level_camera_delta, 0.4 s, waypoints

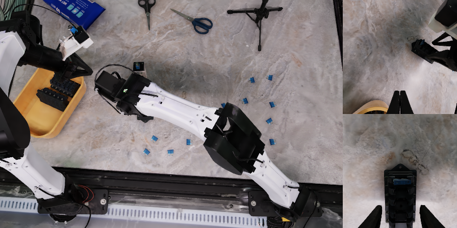R -108 804 294, 2 95 32, 100 -2 0, 50. L -264 724 368, 64 76 7, 46 -31 -83, 0. Camera 845, -3 95 31, 100 3 0

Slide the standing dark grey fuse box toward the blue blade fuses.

R500508500501500500501 L500500500
